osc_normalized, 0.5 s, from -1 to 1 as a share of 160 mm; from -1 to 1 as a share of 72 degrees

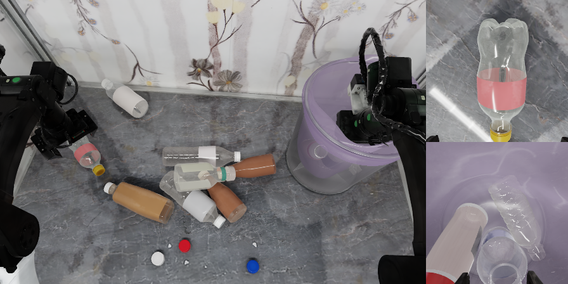R 519 -296 185, 37 -2 -93, 3 -100 4, 43. L 464 391 122, 8 11 -99, 74 -68 -1, 86. Camera 149 -9 751, 49 5 -87, 9 -100 -1

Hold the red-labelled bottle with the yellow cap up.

[-0.078, 0.100, 0.584, 0.030, -0.195, 0.019, 0.12, 0.000, 0.000, 0.000, 0.000, 0.000, 0.000, -0.81]
